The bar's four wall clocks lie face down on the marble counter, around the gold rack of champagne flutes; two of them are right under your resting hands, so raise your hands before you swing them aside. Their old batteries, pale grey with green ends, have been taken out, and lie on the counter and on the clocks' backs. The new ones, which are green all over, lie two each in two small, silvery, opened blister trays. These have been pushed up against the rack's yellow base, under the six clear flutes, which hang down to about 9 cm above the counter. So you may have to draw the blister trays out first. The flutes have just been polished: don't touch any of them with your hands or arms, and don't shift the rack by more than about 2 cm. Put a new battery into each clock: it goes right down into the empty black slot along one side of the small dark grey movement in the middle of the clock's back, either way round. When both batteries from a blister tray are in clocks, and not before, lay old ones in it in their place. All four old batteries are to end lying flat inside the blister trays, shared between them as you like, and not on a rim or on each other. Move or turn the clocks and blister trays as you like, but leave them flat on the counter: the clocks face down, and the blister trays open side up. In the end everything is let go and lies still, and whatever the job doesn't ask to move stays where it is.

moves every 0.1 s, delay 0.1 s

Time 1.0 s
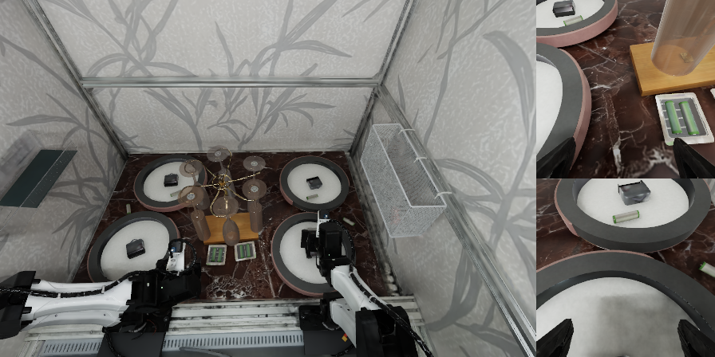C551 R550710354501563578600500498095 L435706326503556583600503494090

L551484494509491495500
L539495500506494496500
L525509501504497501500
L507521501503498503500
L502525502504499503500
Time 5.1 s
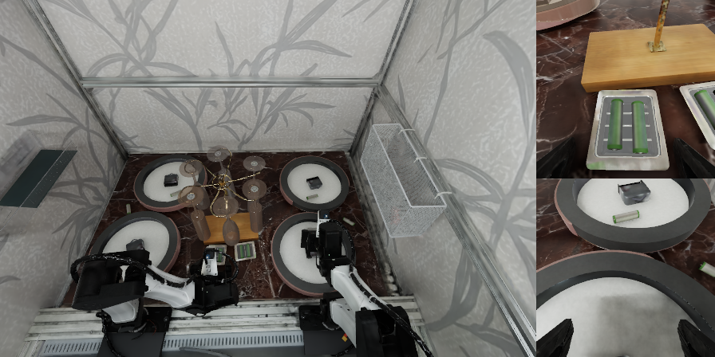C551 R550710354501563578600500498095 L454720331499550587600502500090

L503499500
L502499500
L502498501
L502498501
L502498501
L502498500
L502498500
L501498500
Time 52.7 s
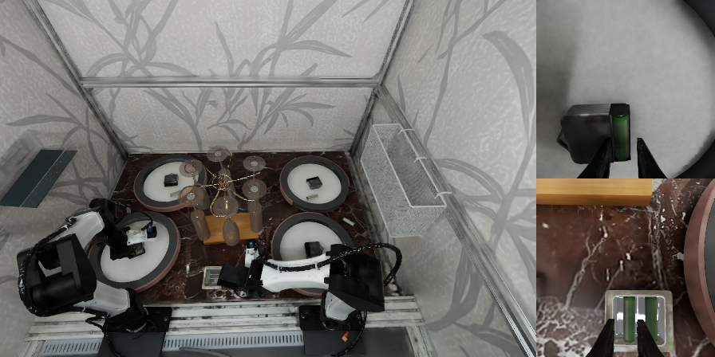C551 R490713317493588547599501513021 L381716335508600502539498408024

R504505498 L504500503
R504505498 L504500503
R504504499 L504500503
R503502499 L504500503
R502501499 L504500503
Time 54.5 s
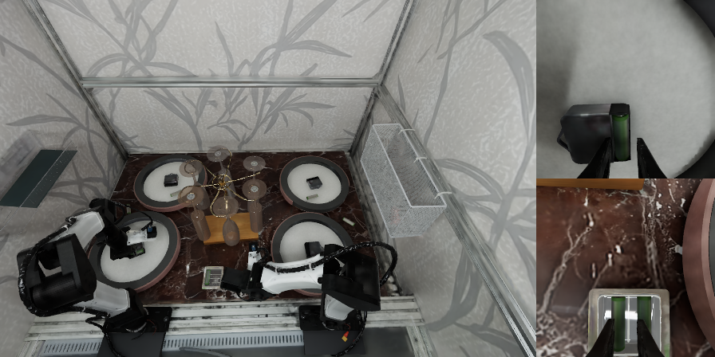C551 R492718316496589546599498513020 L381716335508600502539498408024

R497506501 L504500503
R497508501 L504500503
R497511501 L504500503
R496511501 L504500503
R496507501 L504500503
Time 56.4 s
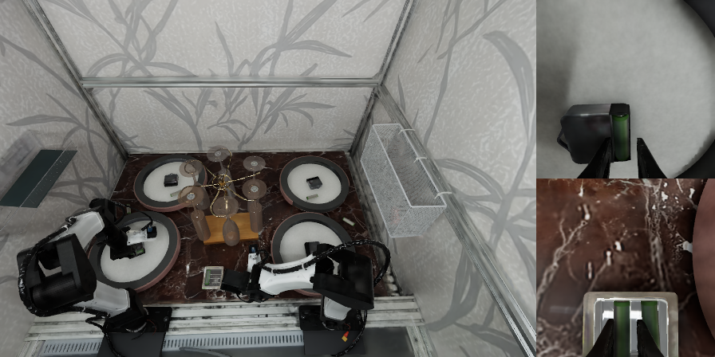C551 R491722317495589546599499513013 L381716335508600502539498408024

R499502500500500500487 L507476501502502498490
R499502500500500500487 L513466501503505497490
R499496500500500500487 L529462490505523499495
R499491500 L544463479505540501500
R499481500 L559472467504555503500
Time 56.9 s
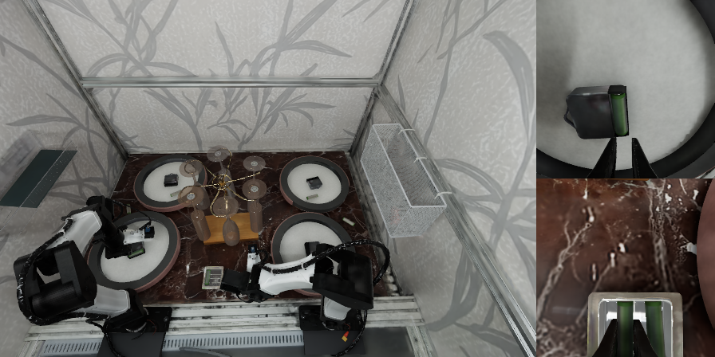C551 R491722317495589546599499513014 L380710333500600502531502405014

R499471500 L565483456501562504500
R507450505501500502490 L569494456499564505500
R518433509502500503490 L571499461498563506500
R544434519503500504490 L578503469500561505500
R565444525505500503490 L581506474502558504500
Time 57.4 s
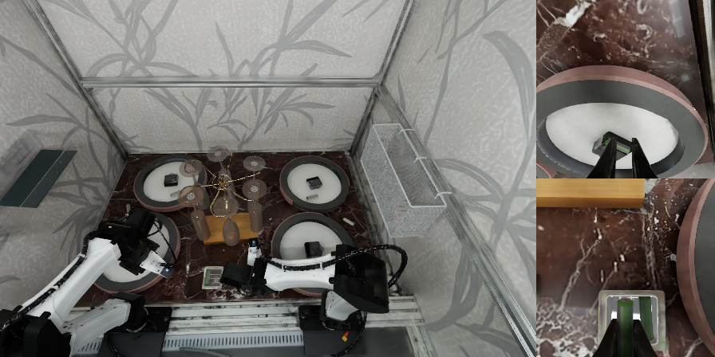C551 R492710319491588547599503512014 L404705321490599511448504415014

R581466528507499500490 L583506481504552502500
R586482526510497496490 L586505488506548501500
R579496525514494494490 L583504494506544499500
R572502526518493493490 L584500499506544497500
R553508523517491494490 L571500500504534493500
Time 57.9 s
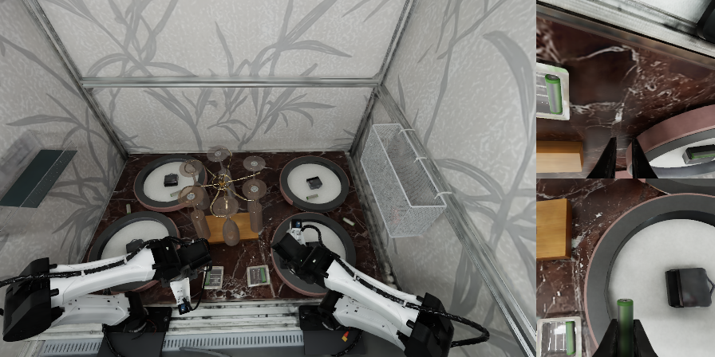C551 R526700331493581558600506503014 L433710315488596523404494474014

R536509522516489495490 L558504498502524493500
R512509517512488497490 L538511495499514493500
R497508513510488499490 L527513492497509493500
R488498511509489501490 L520508491496505493500
R489490511509493503490 L514504489495504494500
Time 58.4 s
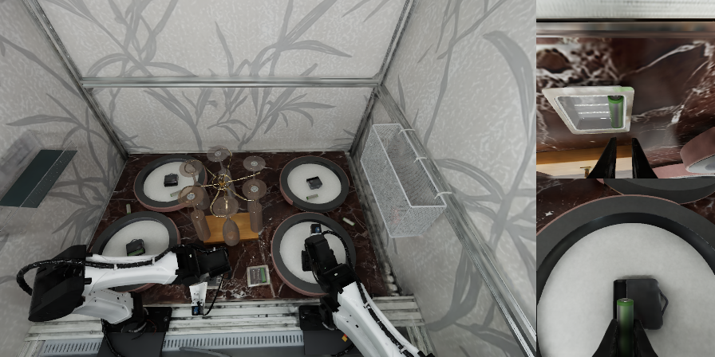C551 R541709334497576564600498507014 L447715318494595531400495496014

R491485511508496504490 L512501488495504495500
R493486509507498504490 L510499487494504495500
R494488507506498503490 L508500486494504496500
R495488507506499503490 L508499485494503496500
R496489506505499502490 L507499486494503497500
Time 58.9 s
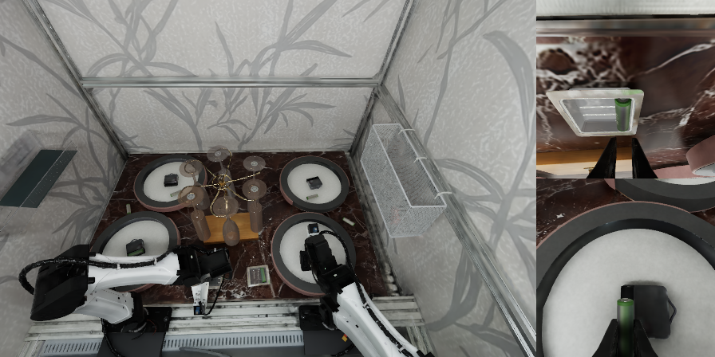C551 R539708336493574567599499512014 L448716318497595532400497498014

R497492504504500502490 L505499489495502497500
R499494503 L503498493496501497500
R500496502 L502498496
R500498501 L500499498
hold
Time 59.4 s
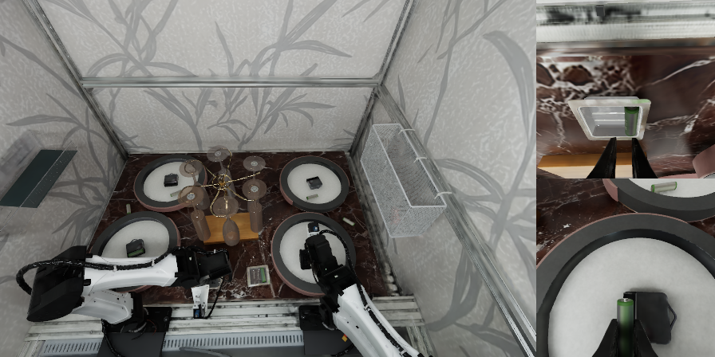C551 R539707337491571570599500512014 L450716315501596528400501500014

hold
hold
hold
hold
R501503502502499500490 L505501501501500503540
R503507504503499500490 L510502502501500506540
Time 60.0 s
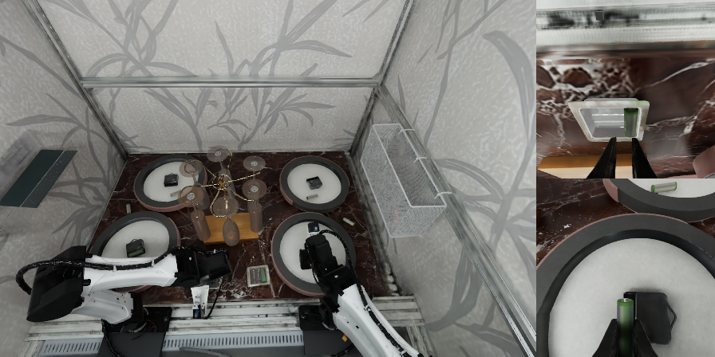C551 R539706337491571570599500512014 L450716314500596527400500501024

R503513506504498500490 L515503503501501508530
R503519506503498500490 L519503505501500507510
R501517504502497500490 L513503505502499505505
R499512503502497500490 L507503504502499503500
R498510502 L502504502
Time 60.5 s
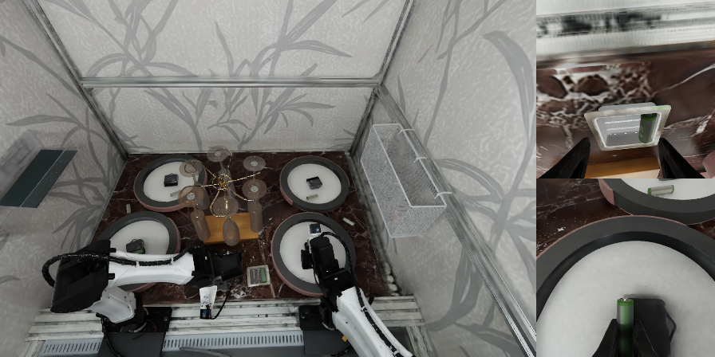C551 R540710339491567573599501512014 L454718314493596526400492503063

R498512500 L502505502
R499514499 L503507502
R500515499 L503508503
R500513496 L502510503
R500511495 L501508502
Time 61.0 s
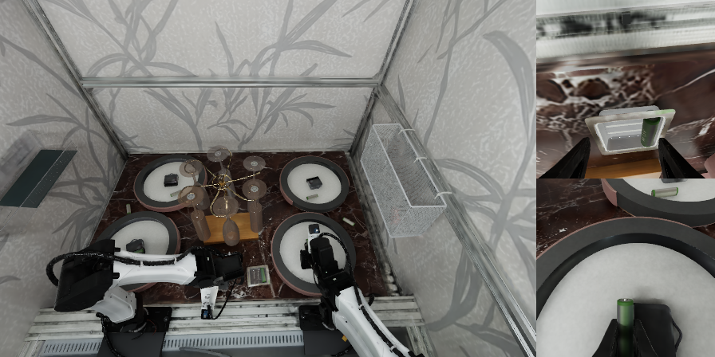C551 R539711340489566574599501514014 L455719315493596526400492503063

R501509495 L500506502
R502508496 L500505502
R502509496 L500504502
R501509496 L500504502
R501509496 L499504502
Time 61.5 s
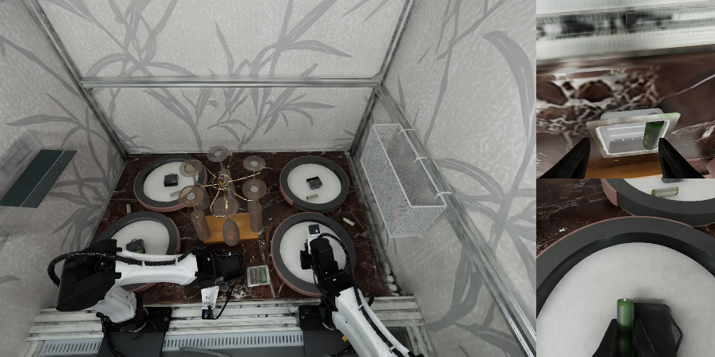C551 R539712340489566575599501514014 L455720315493596526400492503063

R501508496 L500504501
R501505498 L500502501
R500502499
hold
hold
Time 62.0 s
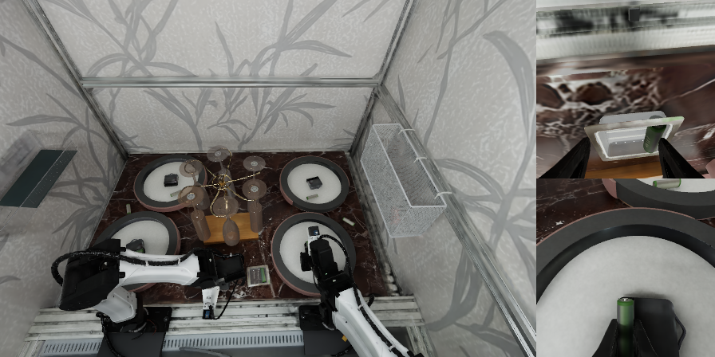C551 R540714339489567573599500514014 L455721315492596528400491502063

hold
R500502499497500500490 L499501500500500500485
R500502499495500500490 L499502500500500500485
R500502498493500499490 L501502499500500499491
R500502497493501499490 L500504499
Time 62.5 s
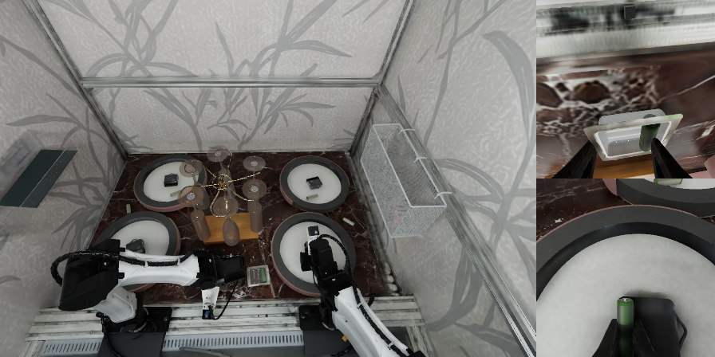C551 R540714339489568572599500514014 L455720315492595529400490503050

R500502494494501500490 L500504499
R501502492496501500490 L499504499
R502502492496501500490 L499497498
R502502492496501500490 L499491498
R501502494497501500490 L497485498498499499468
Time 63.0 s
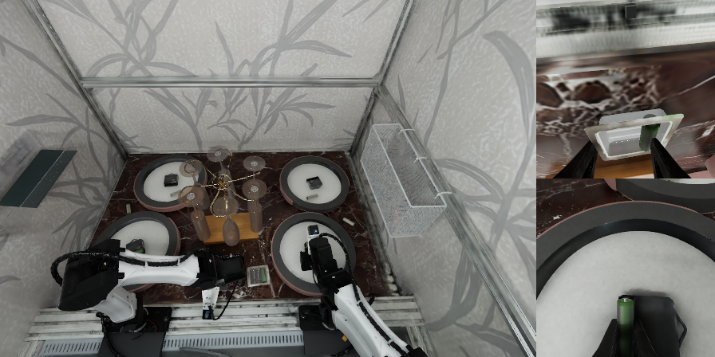C551 R540714339490570570599500514014 L455720315492595529400491503049

R501502494497501500490 L495479499499499498468
R501502495497501500490 L488475500498500496484
R501502495497501500490 L485471502499500493500
R501502495497501499490 L484477502499500493500
R501502496 L483487500499501495500
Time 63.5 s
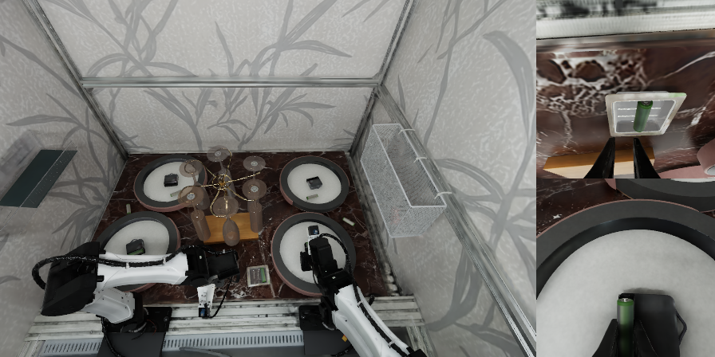C551 R540714338490571570599501513014 L452713316498595530400498501017

R501502497 L489502499498502498500
R501502497 L494512499
R501502498 L501508501
R501502498 L505503502
R501502499 L506498503
